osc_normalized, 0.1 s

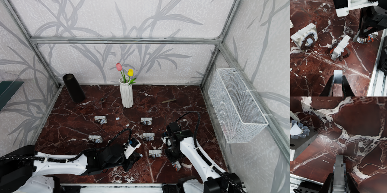R 156 -267 58, 0 0 -100, 45 -89 0, 22. L 151 -80 93, 31 -75 -58, -82 -52 24, 14. Camera -102 -110 867, 64 -1 -76, 0 -100 1

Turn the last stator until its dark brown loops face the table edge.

[-0.003, 0.000, 0.047, -0.001, 0.004, 0.000, 0.70, -0.036, -0.067, -0.002, -0.082, 0.048, 0.053, 0.73]
